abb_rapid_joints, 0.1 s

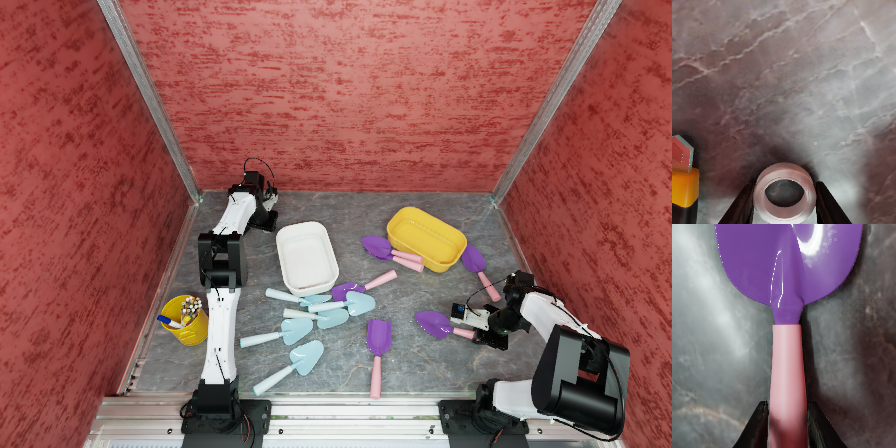R joints -20 79 38 -50 -13 -90, 191 -338 23, 7 20 -98, 94 -34 0, 23. L joints 0 150 135 -59 5 16, 569 285 15, 28 -9 -95, -29 -96 1, 38. Camera -125 62 887, 63 -1 -78, 0 -100 2
T_ROB_R: MoveAbsJ [-20.4,79.3,38.2,-49.5,-12.8,-90.2], vmax, fine, tool0;
T_ROB_R: g_MoveTo 23.1;
T_ROB_L: MoveAbsJ [0.3,149.7,135.5,-58.9,5.2,15.6], vmax, fine, tool0;
T_ROB_L: g_MoveTo 38.3;

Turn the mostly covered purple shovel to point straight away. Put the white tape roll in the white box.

T_ROB_R: MoveAbsJ [-20.5,77.0,41.0,-54.6,-12.7,-89.1], vmax, fine, tool0;
T_ROB_R: g_MoveTo 0.0;
T_ROB_L: MoveAbsJ [0.3,147.9,139.1,-63.7,5.3,15.5], vmax, fine, tool0;
T_ROB_L: g_MoveTo 0.0;
